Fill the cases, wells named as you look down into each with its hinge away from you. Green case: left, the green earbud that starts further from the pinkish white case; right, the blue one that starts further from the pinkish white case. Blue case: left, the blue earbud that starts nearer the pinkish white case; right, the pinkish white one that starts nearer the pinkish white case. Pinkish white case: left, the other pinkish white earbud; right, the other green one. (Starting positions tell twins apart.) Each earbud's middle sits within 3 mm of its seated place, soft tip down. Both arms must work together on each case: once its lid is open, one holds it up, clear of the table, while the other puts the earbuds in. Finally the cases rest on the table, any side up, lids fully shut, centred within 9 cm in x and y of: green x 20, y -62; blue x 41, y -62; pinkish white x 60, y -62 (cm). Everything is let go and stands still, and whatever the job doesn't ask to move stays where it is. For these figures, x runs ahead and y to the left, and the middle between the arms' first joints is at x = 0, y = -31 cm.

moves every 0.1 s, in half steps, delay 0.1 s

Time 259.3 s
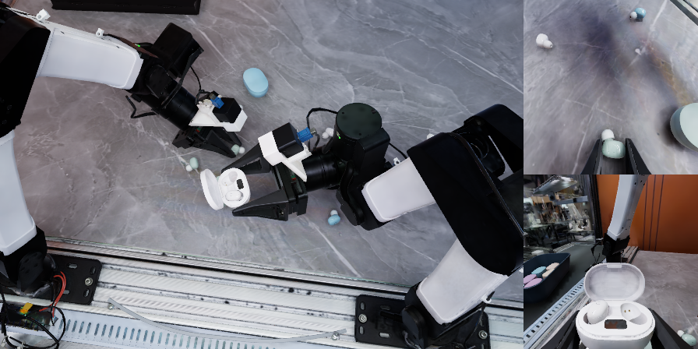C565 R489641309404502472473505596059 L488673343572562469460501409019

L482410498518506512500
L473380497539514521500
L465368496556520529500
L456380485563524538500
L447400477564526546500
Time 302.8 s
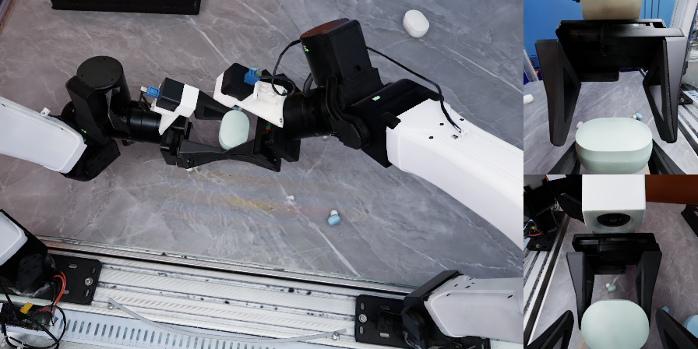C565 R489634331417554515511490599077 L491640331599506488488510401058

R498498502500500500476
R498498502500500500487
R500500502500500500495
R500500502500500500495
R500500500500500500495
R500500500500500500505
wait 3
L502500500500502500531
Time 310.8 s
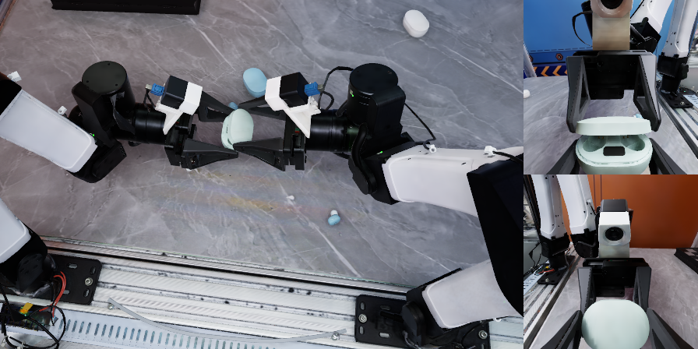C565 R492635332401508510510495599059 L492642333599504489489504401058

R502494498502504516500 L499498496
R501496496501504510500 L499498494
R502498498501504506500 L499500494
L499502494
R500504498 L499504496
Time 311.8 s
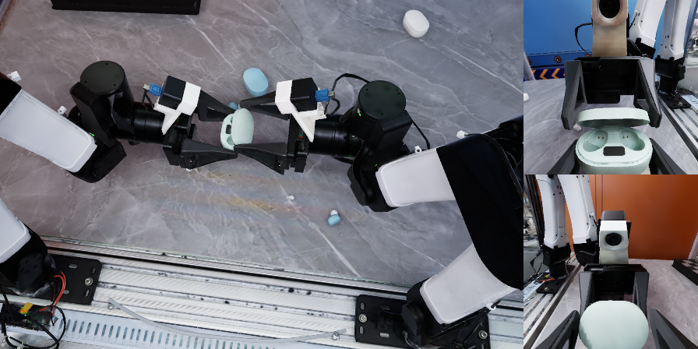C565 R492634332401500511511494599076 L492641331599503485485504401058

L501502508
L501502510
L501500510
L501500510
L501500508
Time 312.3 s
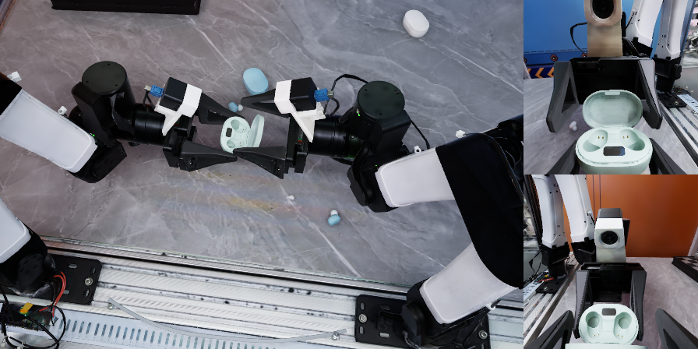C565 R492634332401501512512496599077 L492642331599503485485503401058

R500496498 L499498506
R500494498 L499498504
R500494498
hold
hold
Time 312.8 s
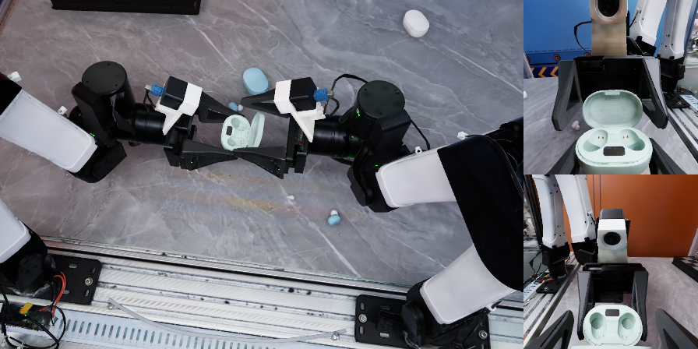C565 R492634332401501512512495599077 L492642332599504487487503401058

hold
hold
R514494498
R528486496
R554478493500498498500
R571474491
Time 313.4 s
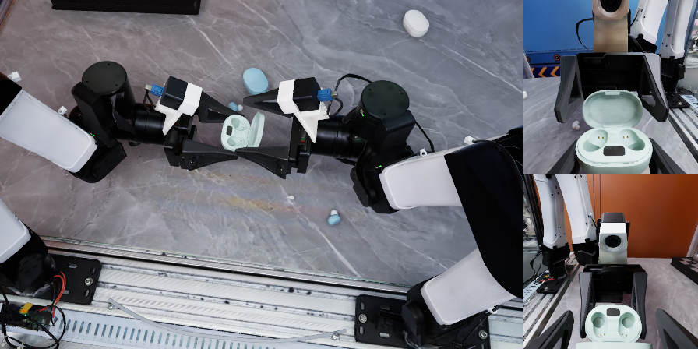C565 R495631332401500513513494599077 L492642332599504487487503401058

R567498487497490492500 L500484498
R550526484494482487500 L500468498
R528544484490480483500 L500440498
R515542488492480485500 L500424502
R507528491496484488500 L502430504
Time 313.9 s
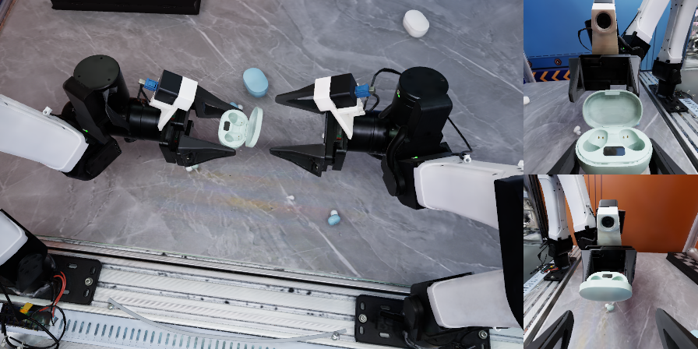C565 R505633331401507510509493599077 L491633331599502487487506401058

R505526493499484490500 L505432505495500505490
R503528494497486490500 L503438506491500507490
R503524496497488492500 L503440506491500507490
R500534498495486491460 L503444506493500505490
R496544499494484487460 L504454503493500505490
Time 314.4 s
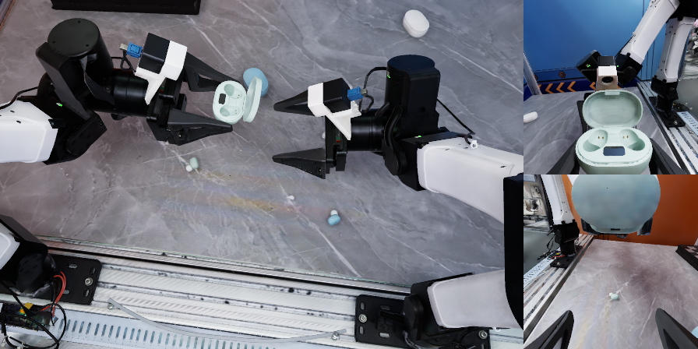C565 R505638331401515504502491600058 L491617331599501487487508401058

R482558502495478480479 L504476503491500507490
R470570502495476476500 L503488506493500505490
R453578498494474472500 L503494506
R447582497494476472500 L503496506
R450572500495480474500 L505492505
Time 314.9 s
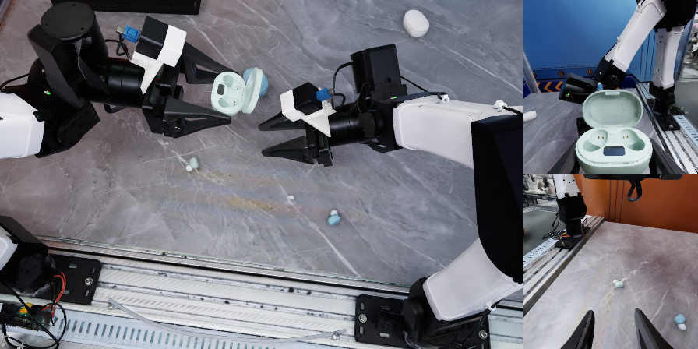C565 R498649333405529489487492599037 L491615331599504487487503401058

R444564507495484476500 L505490505
R439558512495486476500 L505490505
R435556512495486478500 L502494504
R435550514495488480500
R443544513494490483500
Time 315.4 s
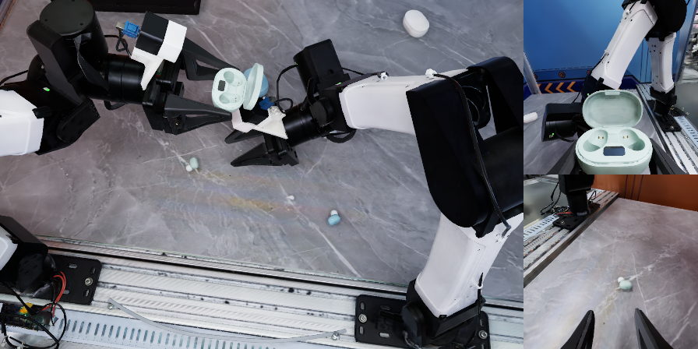C565 R484660334412543479474493596037 L491614331599503487487504401058

R453538510492494487500
R461532509493496489500
R470530506491498489500
R479522507489498491500
R482520504489500493500
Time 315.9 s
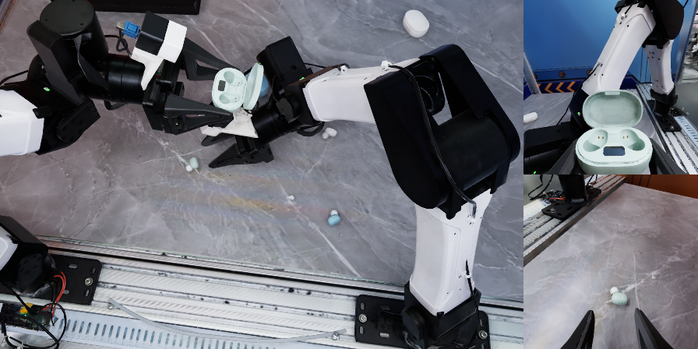C565 R476664336416549476468492594037 L491614332599503487487504401058

R484518502487500494500
R484520500487500496500
R482518500487500496500
R482518500487500496500
R480518503487500496500
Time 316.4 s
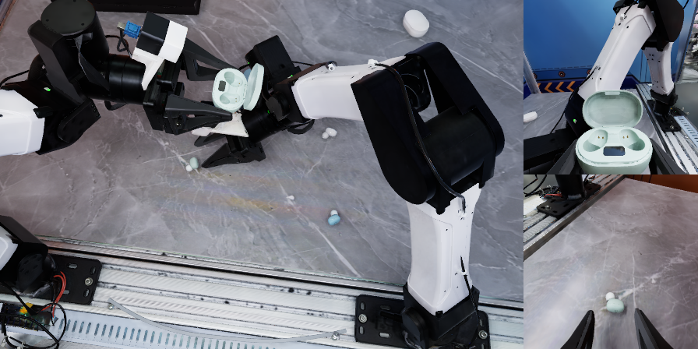C565 R473666336418551475467493594037 L491614332599504487487504401058

R486514502489500495500
R492514501488500498500
R498512498488502498500
R498512498488502498500
R498512498488502498500
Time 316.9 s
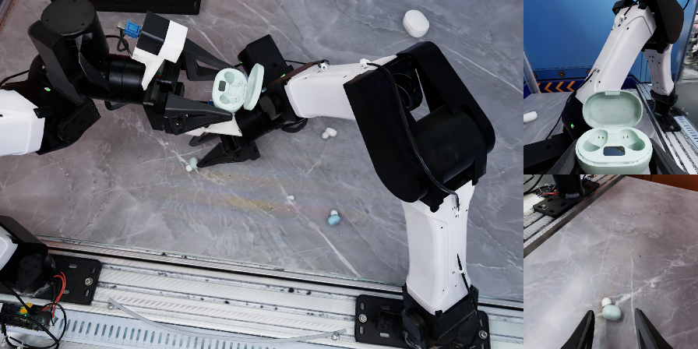C565 R472666337418552475467493594037 L491614332599504487487504401058

R500512498488500498500
R500510498490500499500
R500504498492500501500
hold
R500494498
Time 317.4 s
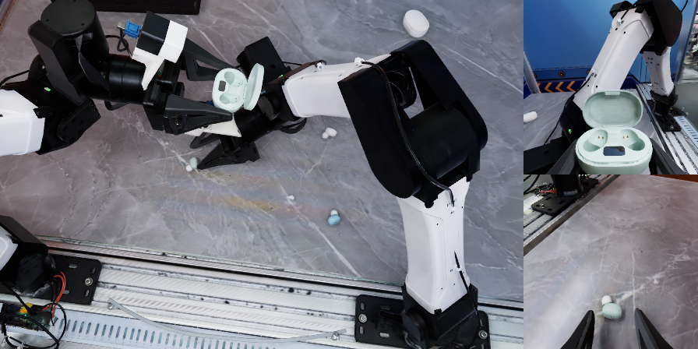C565 R471668337419552473467498595037 L491614332599504487487504401058

R500496498
hold
hold
hold
hold
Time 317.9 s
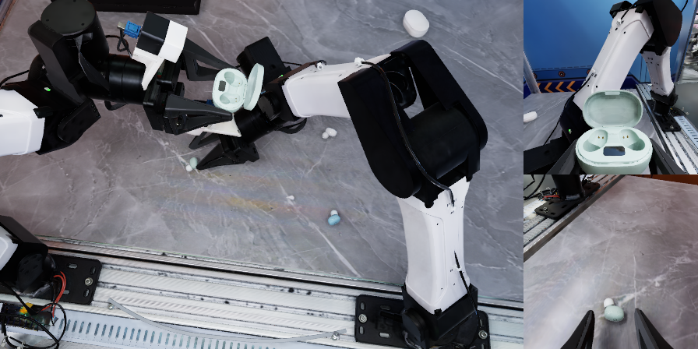C565 R471668336418551472467499594037 L491614332599504487487504401058

hold
R496508499502498500500
R492514497
R490518497500496498500
R488518498
R486514498
R487512496
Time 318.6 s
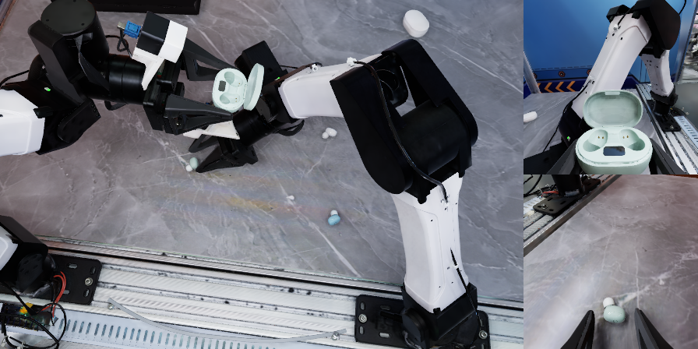C565 R470671336419551470466501594037 L491614332599504487487504401058

R490508497
R490510499
R492510499
R492510499
R494506499
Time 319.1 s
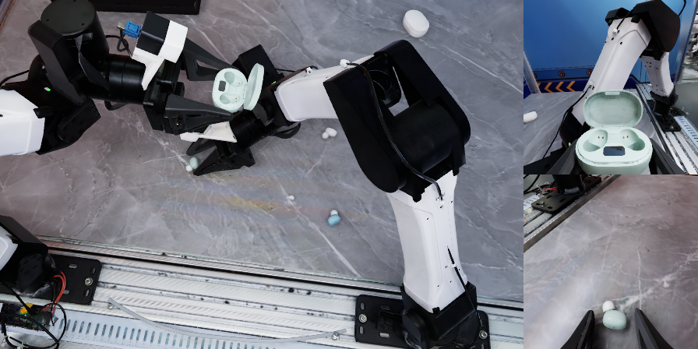C565 R469673336419551470466500594037 L491614332599504487487504401058

R496504499
R498504498
R498504498
R498504498
R500504498
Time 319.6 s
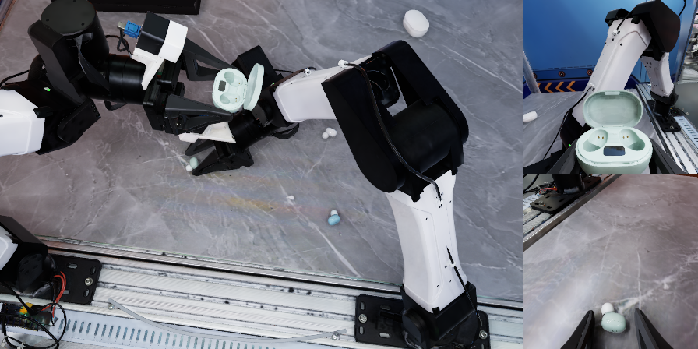C565 R469673335419551470465500594037 L491614332599504487487504401058

R500504498
R502504500
R502506500
R502506500
R502504500
R502504500
R502504498
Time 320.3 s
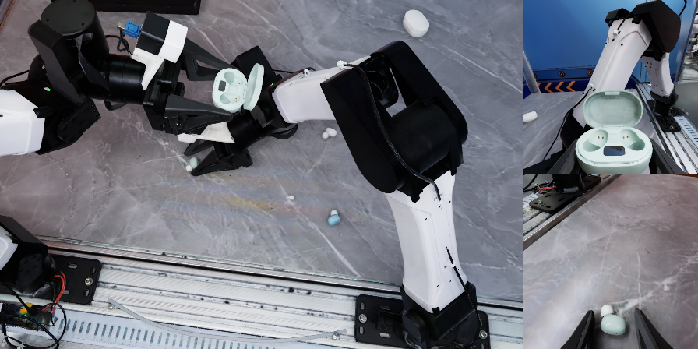C565 R468673336419551471465499594037 L491614332599504487487504401058

hold
R502502498500500500477
R502502498500500500477
R502502500502500500488
R502502502502500500495
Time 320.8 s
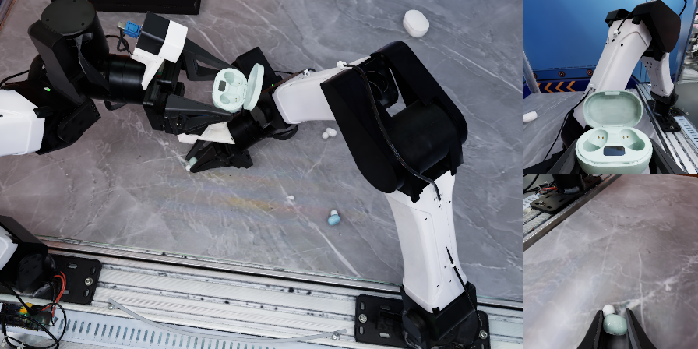C565 R468673335419551470465500594019 L491614332599504487487504401058

R502502502502500500495
R502502502502500500495
R504488501502500498505
R506476503
R533454502498506496500
R561432502493512495500
R603420501483528490500
R632414505476540489500
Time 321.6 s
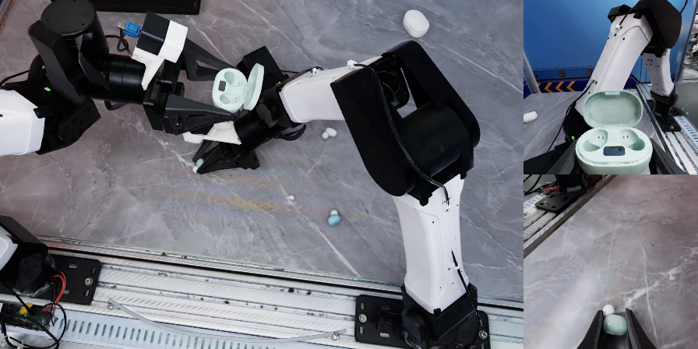C565 R476669335420553473471505596019 L491614332599504487487504401058

R641422502468550484500
R639430498461556481500
R626438494455558480500
R618442493453560478500
R608446494451562478500
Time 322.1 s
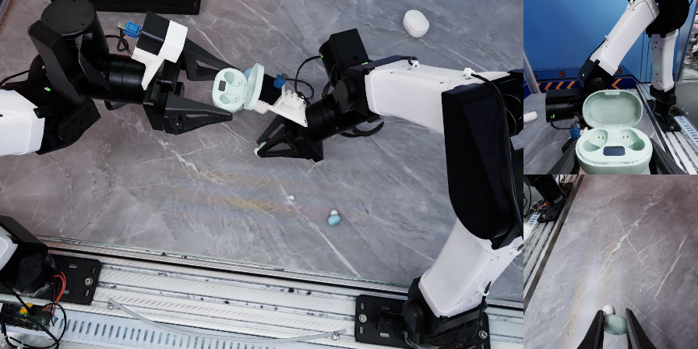C565 R504658337420560492510526596019 L491614332599504487487504401058

R602450491449562478500
R593454490447564479500
R588456491447564479500
R576452494451566478500
R567446504453566478500
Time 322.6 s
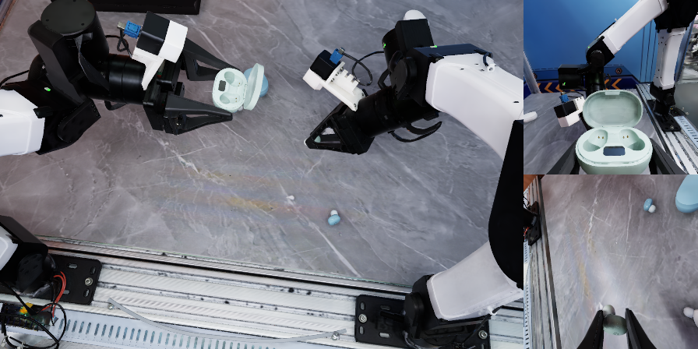C565 R523653337430571502551548572019 L491614332599504487487504401058

R557444507455566478500
R552446510455568478500
R541452507455570478500 L494518503502504500490
R535452508455572478500 L490538503502506500490
R525452509457572475500 L499578506502514500490
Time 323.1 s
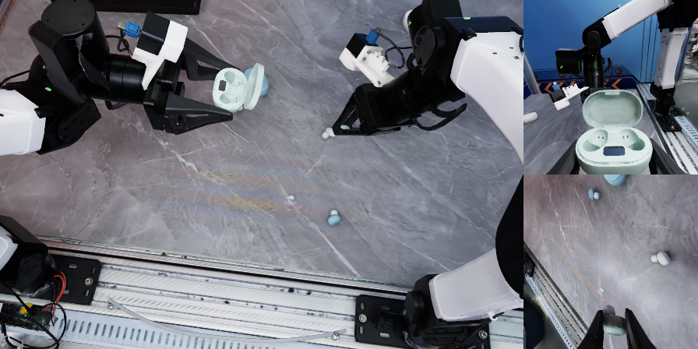C565 R532647339445583505580552530019 L492615332599503486486505401058

R518454512457572475500 L505612507502518500490
R504462512455572476500 L529628508504522498490
R495470511453574476500 L549620508507524495490
R481476510453574476500 L575596507515524490490
R467476512455574476500 L598574510520524485490
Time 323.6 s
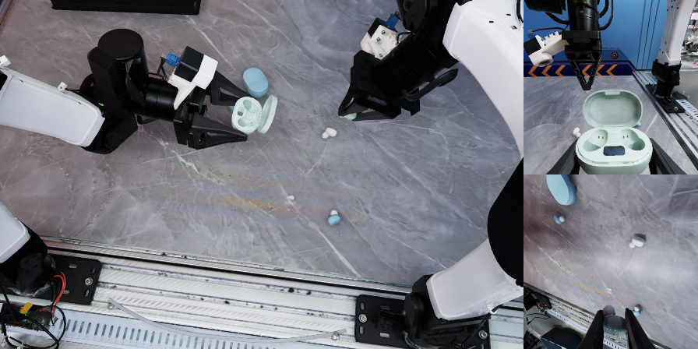C565 R533642343460591502591540487019 L497640337597506478478497402058

R461480511461564481500 L614560512520522483490
R463486509470554484500 L619562515517518488490
R480502501480538488500 L596550512509512493490
R490514497489526493500 L576538509505508495490
R496520499496516499500 L539522505
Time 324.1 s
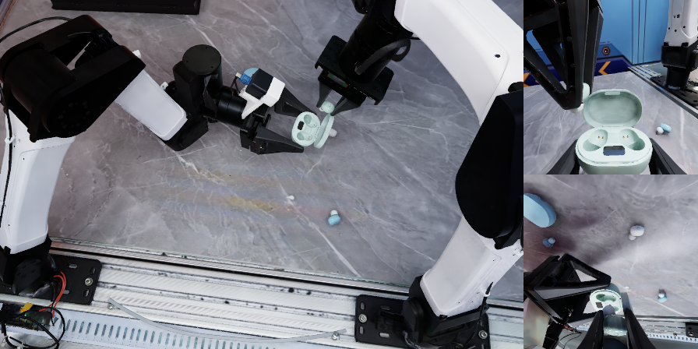C565 R526643345471595494585523452019 L522655341593502464463507407058

R494528497498508500500 L517510506
R492516497 L502500504
R493500505 L500504500
R493492509504502503500 L498506498
R495490507 L498508498
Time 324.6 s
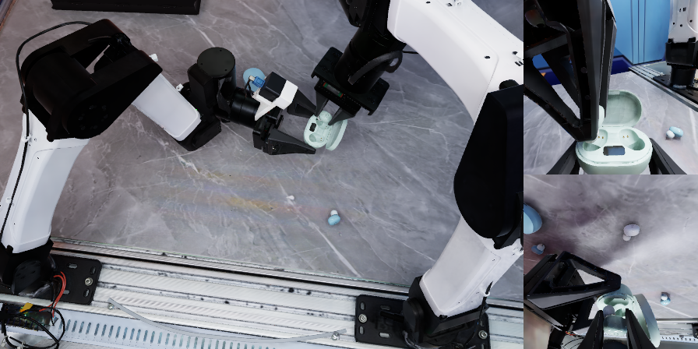C565 R525648344472596493583521449019 L524655341593501463463509407058

R497490504 L498508498
R497490504 L498508498
R497492504 L498508498
R497492504 L498508496
R496492502 L498508496
R497492504 L498508498
R497492504 L498506498
R499492504 L500504498
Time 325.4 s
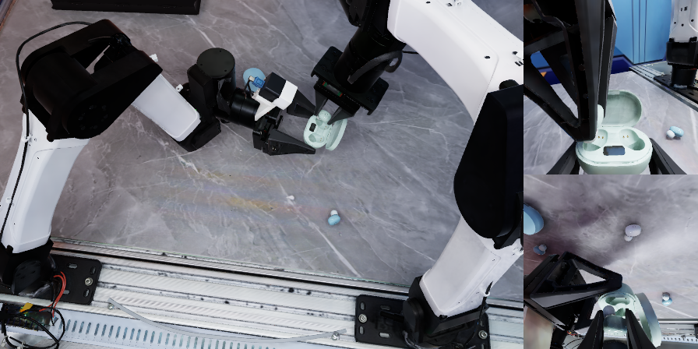C565 R525647344471595493583522448019 L524655341593501464464509407058

R498494502 L500504498
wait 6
R502500498501498504500
R501502496501496508500
R503506492499494510500
R504510487500492512500
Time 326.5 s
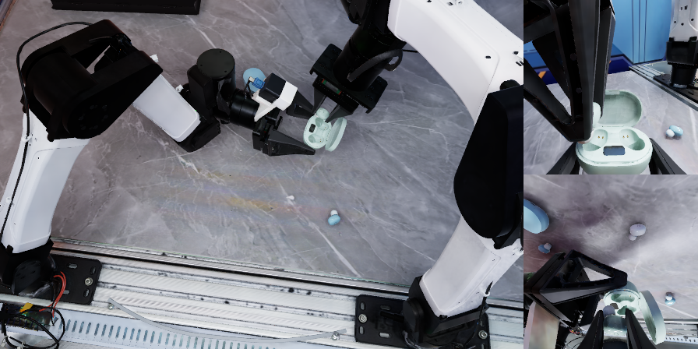C565 R524647345468594493583524449019 L524656341593501464464509407058

R506512487499492508500
R505508489499494506500
R503506492501494504500
R503506492
R505508491
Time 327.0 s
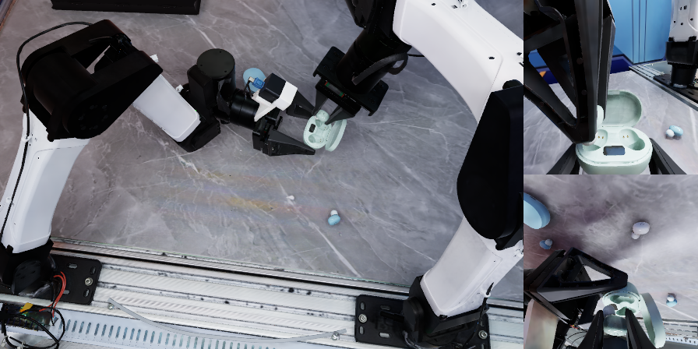C565 R524648344465593493582527450019 L524656341593501464464509407058

R505510493
R503514496
R500518498
R501518496
R502516498
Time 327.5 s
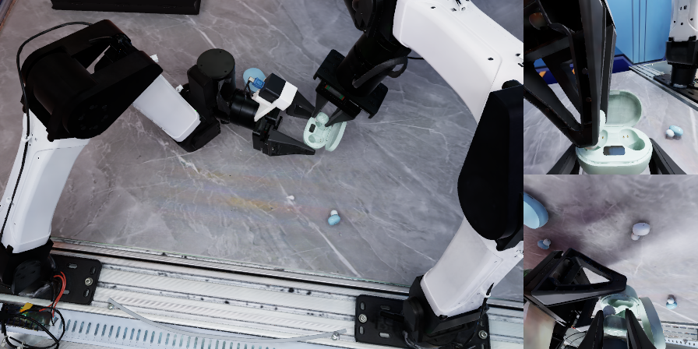C565 R524649344464593493583528451019 L524656341593501464464509407058

R500516498
R499514496
R501514494
R501512494
R501510494
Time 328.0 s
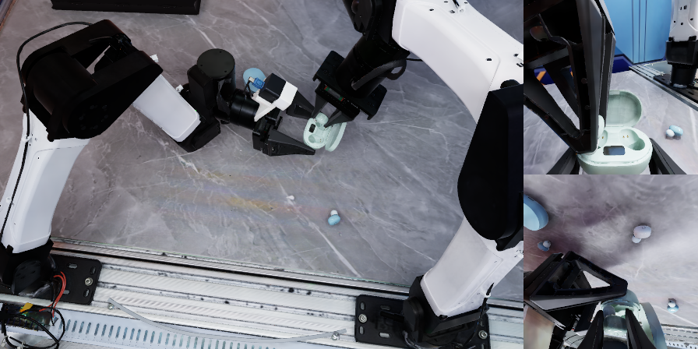C565 R524650345464593493583528451019 L524656341593501464464509407058

R501510494
R503510494
R501510494
R501508496
R500504498
L500496500
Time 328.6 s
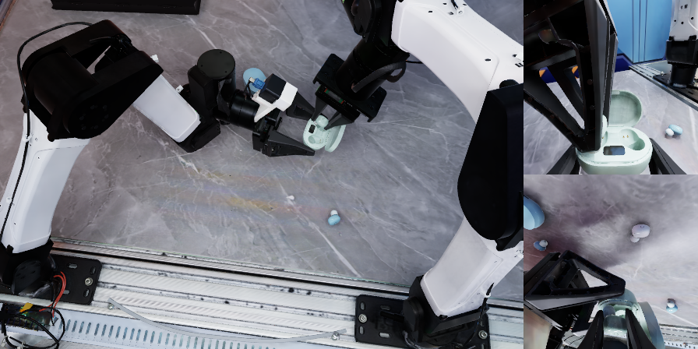C565 R524651344464593492583528451019 L524656341593502464464508407058

L500496500
L500496500
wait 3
R502504498
R501506496
R501506494 L500496502
R501504494 L500494502
R501502496 L502494502
R501498496 L502494502
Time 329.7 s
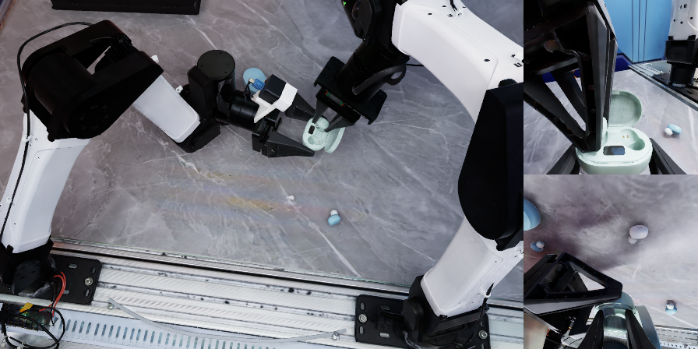C565 R525652344464593492583528451019 L524657341593502463463507407058

R503498494 L502494502
R503496494 L502494502
R503496494 L502494502
R501496494 L502494502
R501496494 L501494504
R501496494 L502494502
R501496494 L502496502
R501496496 L502496502
R501498496 L501496504
L501496504
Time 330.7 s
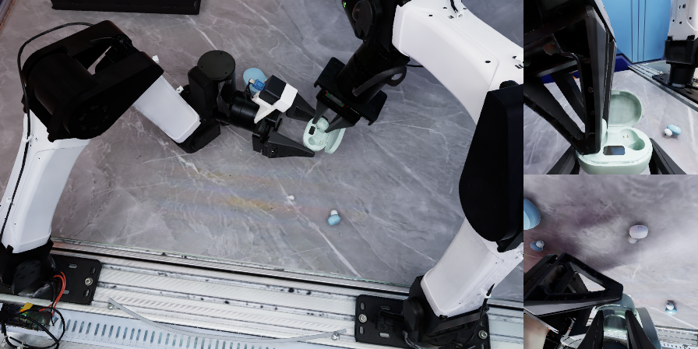C565 R525652343464593492583528451019 L524656340593502463463508407058

L502496502
hold
hold
hold
hold
hold
R499500496
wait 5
R498500496498500500514
R498500496498500500506
L499500504
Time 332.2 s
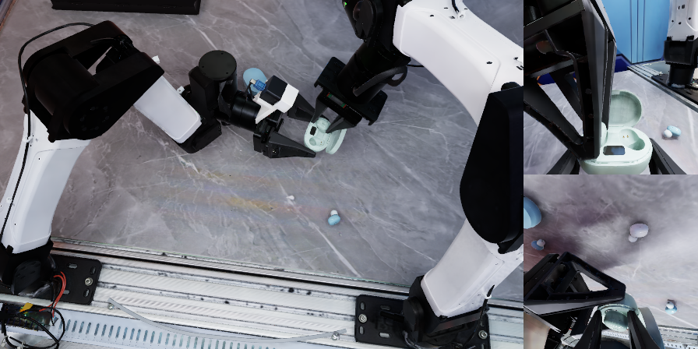C565 R524652343463592492583529452029 L525656340593502462462508408058

R506504501 L495500509
R505502505 L495502507
R505502505 L495502505
R505502505 L495502505
R502494504 L495502505
R502486504 L495502505
R508462499 L495502505
R513440492504498498500 L497502504
R528442468511490493500
